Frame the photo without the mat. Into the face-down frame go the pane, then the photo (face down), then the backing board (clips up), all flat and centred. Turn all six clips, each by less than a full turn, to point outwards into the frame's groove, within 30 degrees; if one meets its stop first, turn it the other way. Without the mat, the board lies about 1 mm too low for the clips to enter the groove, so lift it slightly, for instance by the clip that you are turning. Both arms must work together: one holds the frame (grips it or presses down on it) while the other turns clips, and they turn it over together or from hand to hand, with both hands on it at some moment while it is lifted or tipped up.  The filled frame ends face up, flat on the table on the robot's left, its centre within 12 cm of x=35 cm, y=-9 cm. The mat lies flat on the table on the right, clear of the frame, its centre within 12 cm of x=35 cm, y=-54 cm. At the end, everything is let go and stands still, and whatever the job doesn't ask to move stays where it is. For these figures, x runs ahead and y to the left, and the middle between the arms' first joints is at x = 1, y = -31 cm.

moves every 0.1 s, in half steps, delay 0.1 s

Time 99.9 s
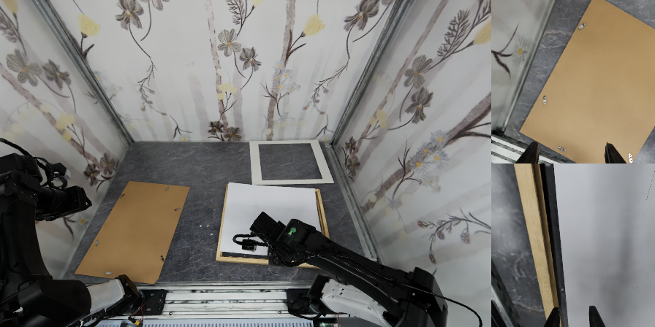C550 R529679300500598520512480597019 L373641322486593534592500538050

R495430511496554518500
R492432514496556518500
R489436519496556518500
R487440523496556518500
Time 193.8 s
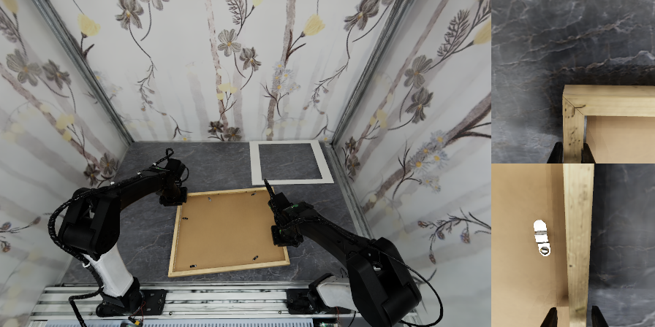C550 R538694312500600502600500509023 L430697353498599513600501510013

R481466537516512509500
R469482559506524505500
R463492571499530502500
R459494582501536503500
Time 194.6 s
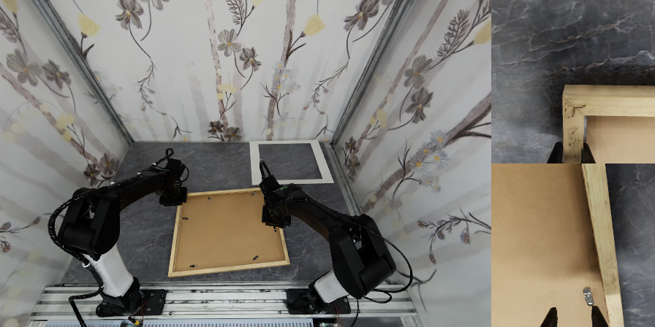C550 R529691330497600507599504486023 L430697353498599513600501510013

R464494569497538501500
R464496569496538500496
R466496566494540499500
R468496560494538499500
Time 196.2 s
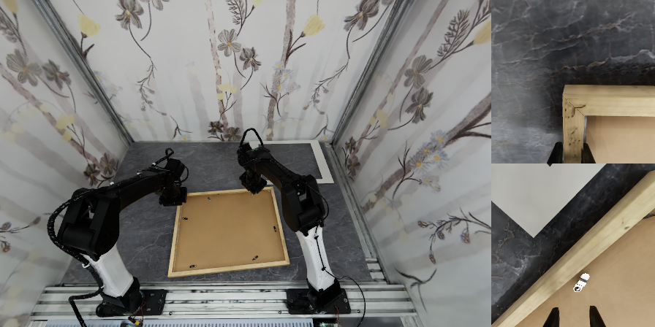C550 R509691366498600504575504434020 L430697353498599512600501510013

R504500495493600501500
R505506494493590501500
R505512494494560499500
R504512495496530498500
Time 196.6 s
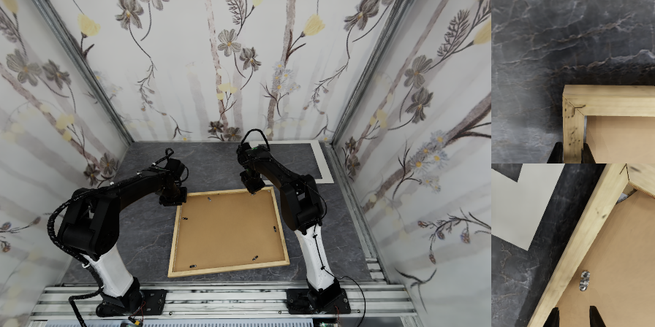C550 R509691367497600503549504413020 L430697353498599512600501510013

R507512494495516498500
R508510493495508498500
R508510493495504496500
R508510493495502496500
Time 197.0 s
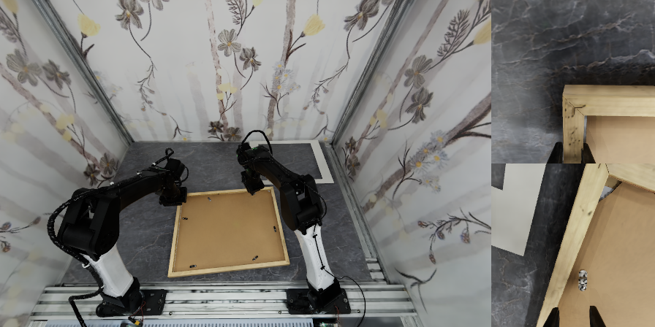C550 R509691367497600503540504409020 L430697353498599512600501510013

R508510493495502496500
R507508494
R506506496
R503502497
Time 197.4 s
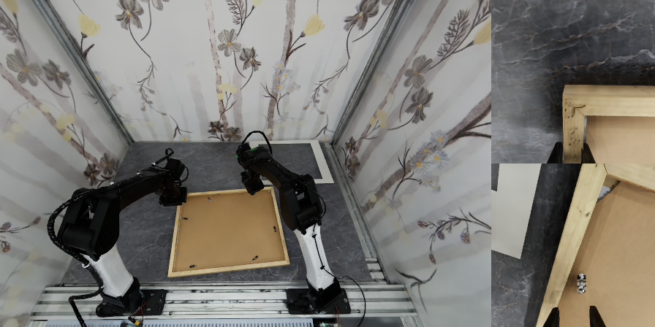C550 R509692367498600502540503408020 L430697353498599512600501510013

R503498499
R503496499
R504496502
R504496502
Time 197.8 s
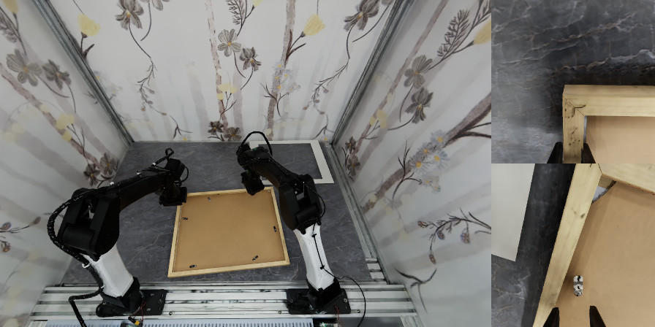C550 R509693366498600501540502408020 L430697353498599512600501510013

R501496503
hold
hold
R499496502
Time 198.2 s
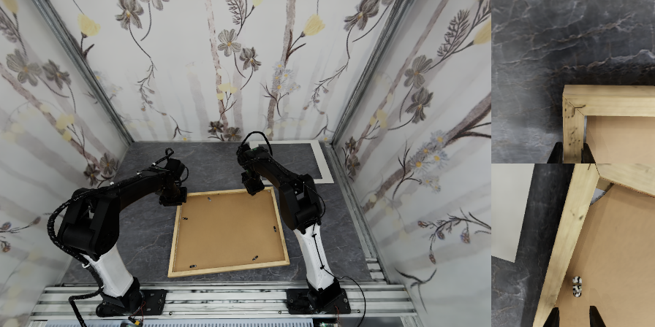C550 R510693366499600501540501408020 L430697353498599512600501510013

R499496502
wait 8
R503498499
R504498495
R505502494
R504508491498500499500
R504512491
R503512493498500499500
R503512493
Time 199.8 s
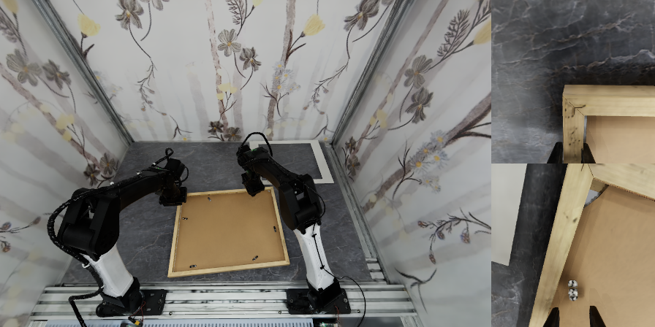C550 R510694366499600500540500408020 L430697353498599512600501510013

R503512493
R502512495
R502510496
R500510500
R499510502
R498516504496498498500
R500524500
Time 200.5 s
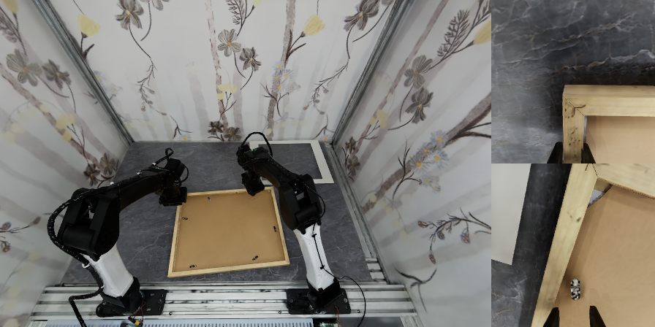C550 R510693366499600501540501408020 L430697353498599512600501510013

R502534495493500497500
R504538491491500496500
R505540489489500495500
R505540489489500495500
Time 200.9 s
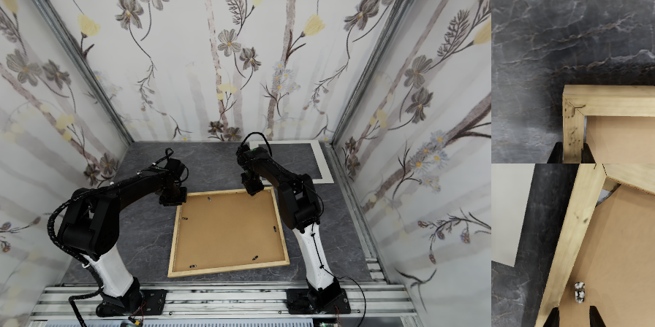C550 R509694367499600501540501408020 L430697353498599512600501510013

R500500500500500500500
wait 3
R500498500
R500496500
R501496498
R502496496
R505496494
R506498492
R507498490
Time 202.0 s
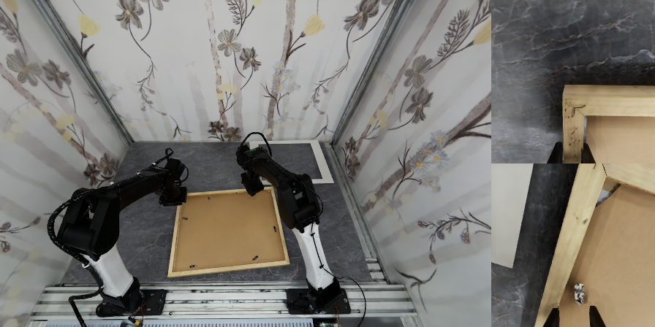C550 R509695367499600500540500408020 L430697353498599512600501510013

R508498488
R508498488
R508498488
R507498490
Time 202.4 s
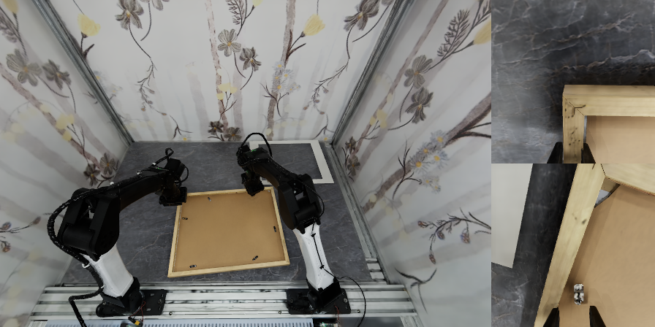C550 R509695367499600501539501408020 L430697353498599512600501510013

R507498490
R507498490
R507498490
R502492496
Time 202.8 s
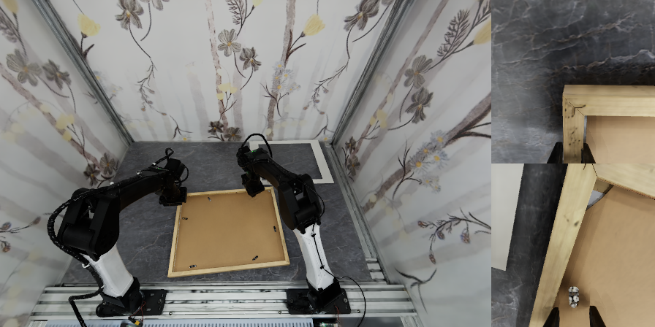C550 R510695365500600500539500408020 L430697353498599512600501510013

R500488500
R499490502
R499494502
hold
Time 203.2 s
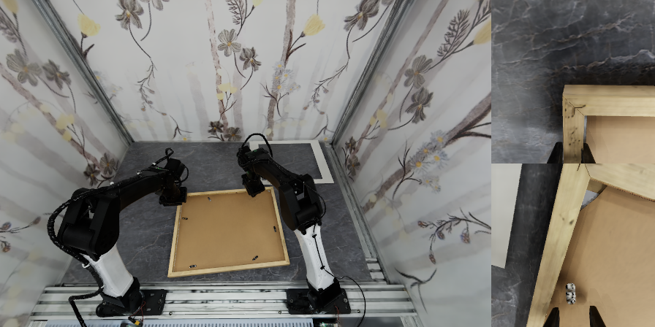C550 R510694365499600500539500408020 L430697353498599512600501510013

hold
hold
hold
R499508502
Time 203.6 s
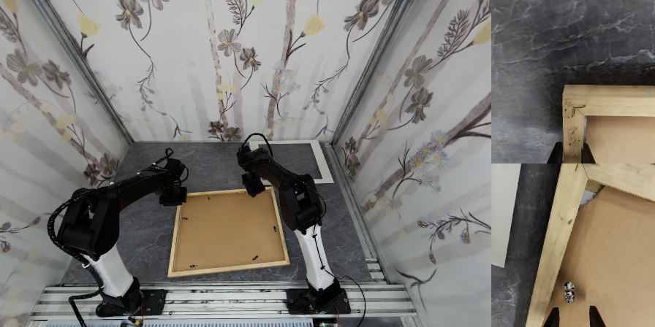C550 R510694365500600500539500408020 L430696353498599512600501510013

R500514500498500499500
R500516500
R501520498496500498500
R501526498495500498500
R502528496495500498500
R502534496493500497500
R504540495491500496500
R504542495491500496500
R502542495491500496500
R502538496493500497500
R502534496493500497500
R502532496493500497500
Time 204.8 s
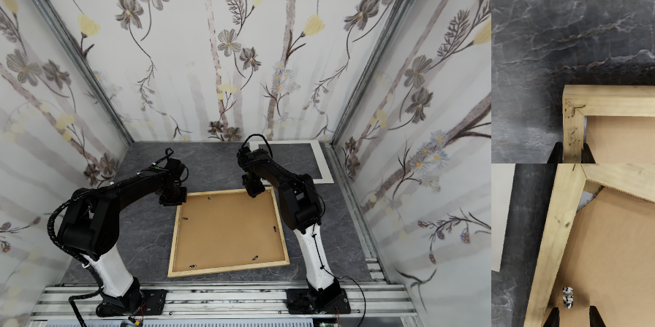C550 R510695365500600499539499408020 L430696353498599512600501510013

R502532496493500497500
R502532496493500497500
R502528496495500498500
R501518498
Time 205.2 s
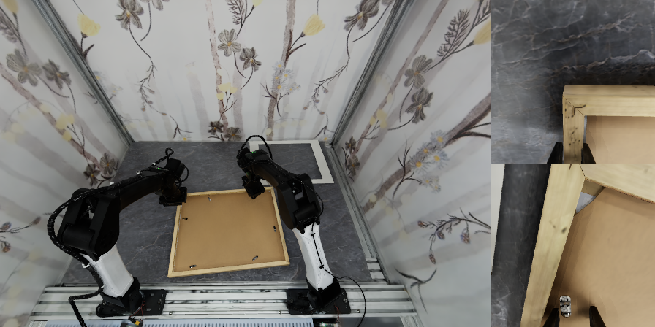C550 R511697364501600497539497408020 L430696353498599512600501510013

R501516498
R500500500500500500500
hold
R500498500
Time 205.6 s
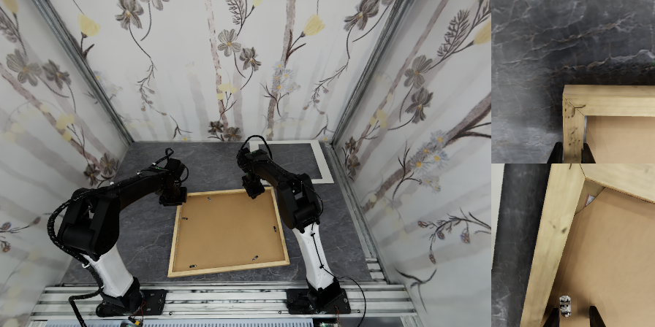C550 R511697364501600497539497408020 L430696353498599512600501510013

hold
R499496502500500500492
R498496505500500500492
R498496505500500500491
R498496504
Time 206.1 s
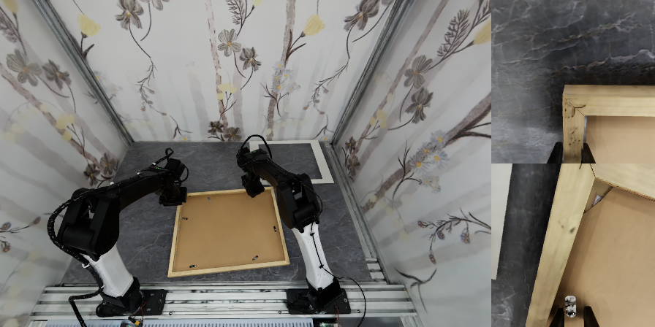C550 R510697366501600498539498408010 L430696353498599512600501510013

R499496502498500499492
R500496500498500499493
R500496500500500500494
R501496498500500500494
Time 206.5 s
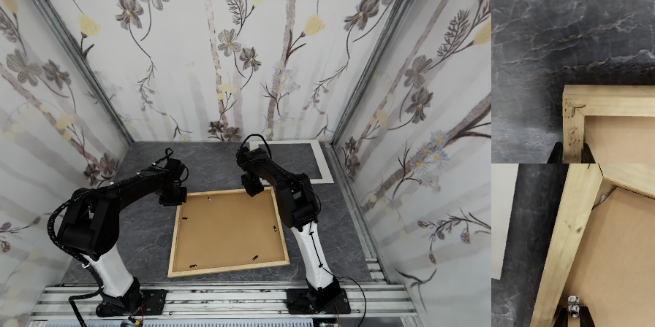C550 R510697366501600497539497408007 L430696353498599512600501510013

R501496498
R501486498
R500476500
R500476500
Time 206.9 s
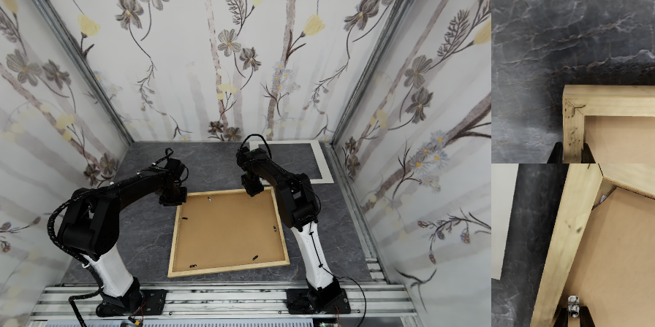C550 R510697366501600497539497408007 L430696353498599512600501510013

R500478500
R501482498
R501486498
R501490498
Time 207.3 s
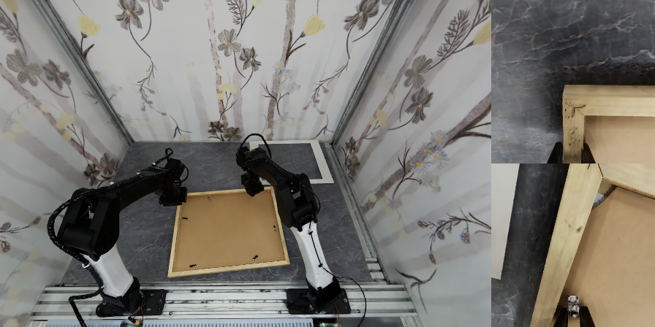C550 R510697366501600497539496408007 L430696353498599512600501510013

R501494498
R501494498502476501494
R501494498502452501494
R501492498502454501494
R501492498502466501494
R499492497502480501494
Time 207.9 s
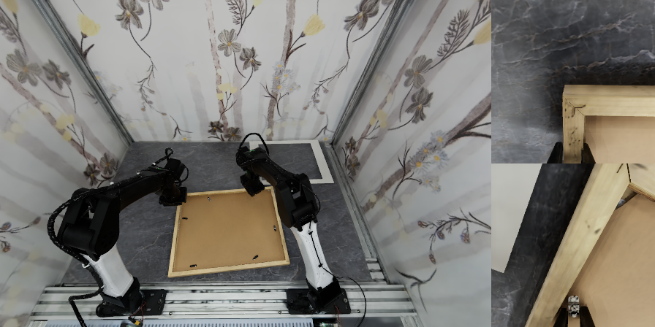C550 R510697366501600497550497413007 L430696353498599512600501510013

R501492498502488501494
R501492498502492501494
R499492497502494501494
R499492497
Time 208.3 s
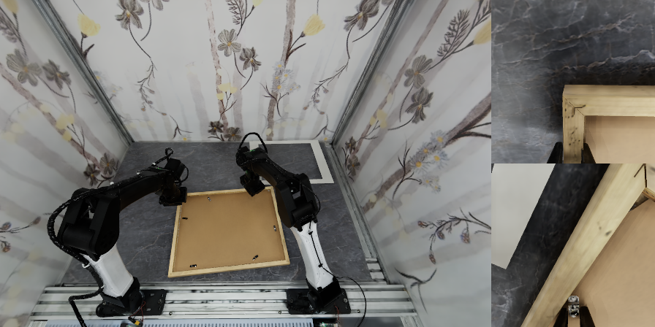C550 R510697366501600497556497417007 L430696353498599512600501510013

R501492498
R501492498
R501492498
R501492498
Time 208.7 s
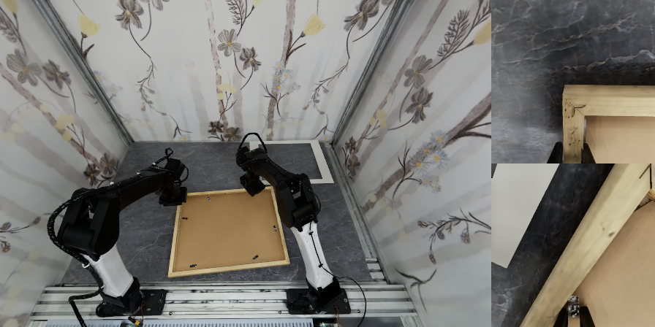C550 R510697366501600497558497418007 L430696353498599512600501510013

R501492498
R501492498
R501492498
R501494498
